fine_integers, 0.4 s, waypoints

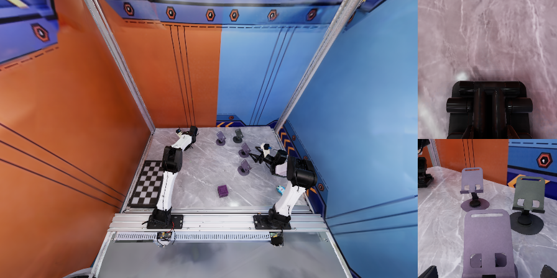R 434 -275 97, 69 71 -13, 71 -70 -4, 81. L 562 281 30, 41 55 -73, 78 -63 -3, 24. Camera -114 55 885, 64 0 -76, 0 -100 0
43397,-27491,9734,-18847,-7535,-16173,8144,56218,28148,3008,-23903,-11187,-9200,2440

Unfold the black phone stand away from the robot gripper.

43409,-27499,9722,-18860,-7517,-16146,8186,56270,27735,3315,-24211,-11047,-9224,1132
